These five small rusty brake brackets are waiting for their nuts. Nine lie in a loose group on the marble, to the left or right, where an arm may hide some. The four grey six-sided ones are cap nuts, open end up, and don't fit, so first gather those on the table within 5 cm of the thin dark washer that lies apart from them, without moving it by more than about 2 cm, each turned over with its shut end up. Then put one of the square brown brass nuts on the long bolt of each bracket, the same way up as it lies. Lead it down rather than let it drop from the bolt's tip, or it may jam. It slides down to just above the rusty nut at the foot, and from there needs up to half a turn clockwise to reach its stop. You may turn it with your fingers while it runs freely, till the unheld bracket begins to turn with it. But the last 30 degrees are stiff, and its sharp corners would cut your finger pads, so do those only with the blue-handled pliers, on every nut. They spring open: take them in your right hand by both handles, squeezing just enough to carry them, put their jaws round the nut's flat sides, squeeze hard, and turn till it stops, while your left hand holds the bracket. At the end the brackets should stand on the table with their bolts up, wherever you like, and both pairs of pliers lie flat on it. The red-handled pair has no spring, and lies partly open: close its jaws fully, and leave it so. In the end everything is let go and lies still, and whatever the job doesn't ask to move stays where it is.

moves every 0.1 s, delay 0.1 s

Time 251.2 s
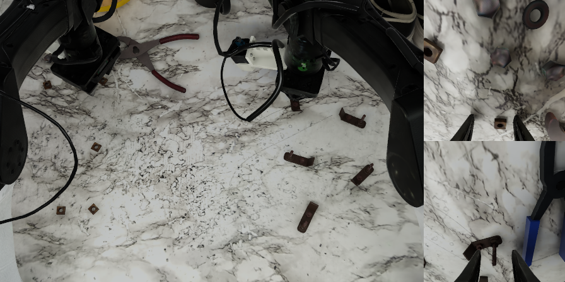C570 R538710353500600500526499597035 L452715358499600498552502585044

L507489505503501498500
L506489505503501498500
L506489505503501498500
L506490504503501498500
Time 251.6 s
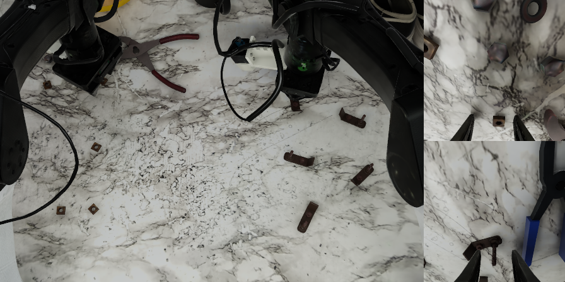C570 R538710353500600500526499597035 L453714358500600498552501585044

L505491503
L503492502
L501492503
L500493503
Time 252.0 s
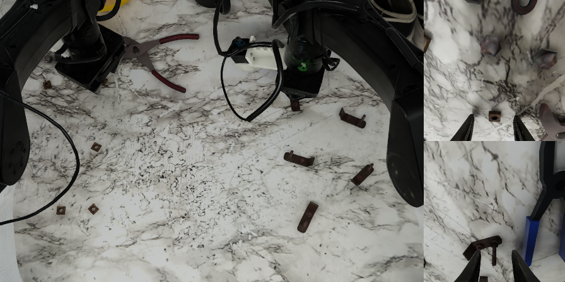C570 R538710353500600500526499597035 L454714359501600499553501585044

L499493502
L499495501
L499496500
hold
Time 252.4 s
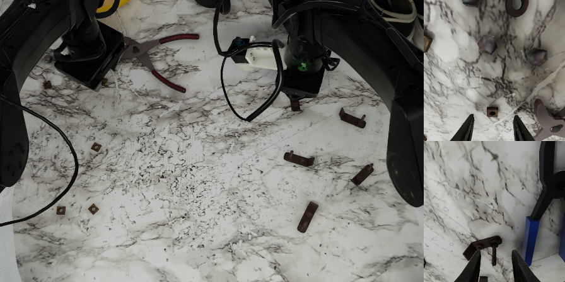C570 R538710353500600500526499597035 L455712359502600501553499585044

hold
L499502499
L499502499
L499502499
L499502499
L499502499
L499502499
L499502499
L499502499
L499502499
L499502499
L500503499
L500504499
L500505499
L500507500
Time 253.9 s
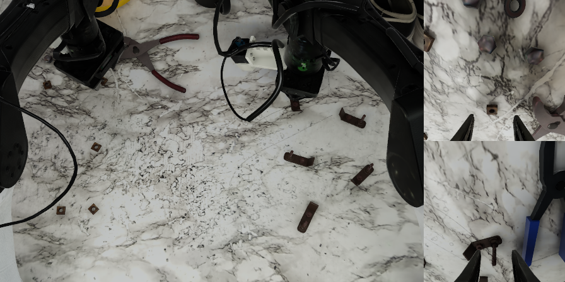C570 R538710353500600500526499597035 L455712359502600500553499585044

L500508501
L500509501
L500510502
L500509502
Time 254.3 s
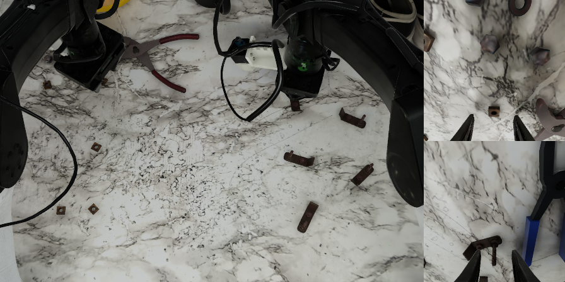C570 R538710353500600500526499597035 L454713358501600500553499585044

L500507503
L500507503
L500506502
L500506502
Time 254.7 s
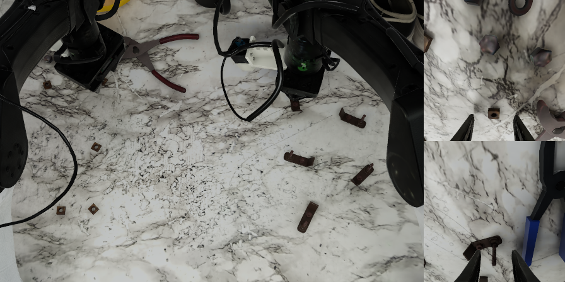C570 R538710353500600500526499597035 L455713359502600501553499585044

L500506501
L500506500
L500506500
L500505499
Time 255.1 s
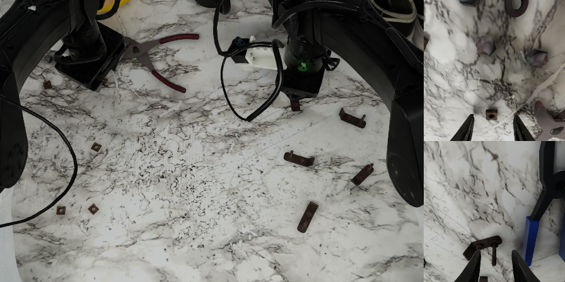C570 R538710353500600500526499597035 L455713359502600502553498585044

L500504499
L500503499
hold
hold
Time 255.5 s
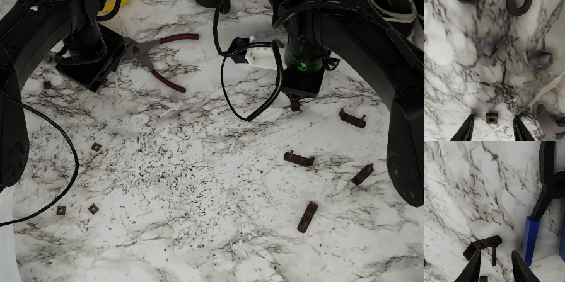C570 R538710353500600500526499597035 L455714359502600501553499585044

hold
hold
R500500500500500500465 L500500500499500500469
R500500500500500500465 L500500500499500500469
R500499500500500500486 L500500500500500500483
